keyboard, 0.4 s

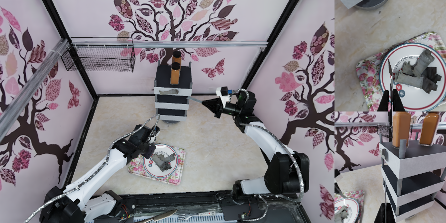R 200 558 508, -92 8 37, 38 2 93, 2. L -75 728 351, 27 85 46, 81 6 -59, 6. Camera 870, 2 78 63, 100 -2 0

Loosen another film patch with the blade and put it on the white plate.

R> a9 r3 w2 x2 L> a3 f25 s18 k6 e2 j3 x6
